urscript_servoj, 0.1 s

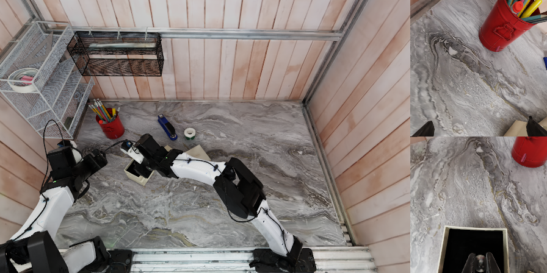R joints 56 133 103 -12 -6 -6, 334 221 91, 33 67 -67, 90 -43 1, 12. L joints 18 67 33 -8 10 -23, 326 377 124, 74 6 -66, 41 -82 39, 90. Camera -94 -28 887, 57 -2 -82, -1 -100 1
servoj([0.9837, 2.3228, 1.8045, -0.2023, -0.1023, -0.1130]) # right
rq_move(222) # right
servoj([0.3075, 1.1755, 0.5781, -0.1444, 0.1749, -0.4014]) # left
rq_move(6) # left

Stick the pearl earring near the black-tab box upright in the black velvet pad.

servoj([0.9832, 2.3280, 1.8152, -0.1178, -0.1233, -0.1063]) # right
rq_move(241) # right
rq_move(0) # left
